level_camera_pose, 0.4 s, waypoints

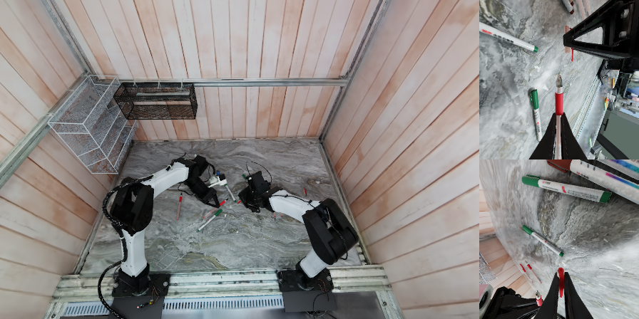R 11 828 438, -46 81 37, 56 58 -59, 9. L -100 806 398, 59 73 -33, 51 -66 -55, 8. Camera 889, 0 78 63, 100 0 0
R503707359454581537556558441009 L475702349559573467551434445008

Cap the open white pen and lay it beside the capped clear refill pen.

R499700363453572551544569443000 L476699348563569464547430446000
